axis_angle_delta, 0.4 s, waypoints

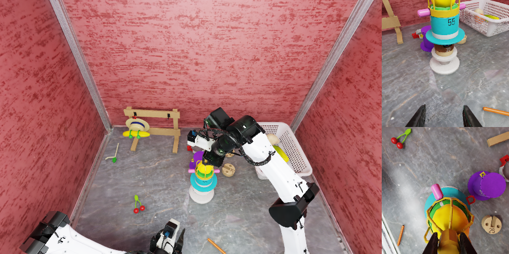R 317 9 280, 16 38 -91, 93 -38 0, 20. L 103 109 171, 85 -39 -35, -42 -91 -1, 36. Camera -97 72 888, 69 0 -72, 1 -100 2

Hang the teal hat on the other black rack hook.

right position: 0.1 0.3 1.5; rotation: 0.64 -0.76 -0.09 3.6; gripper: 0.8
left gripper: 3.6
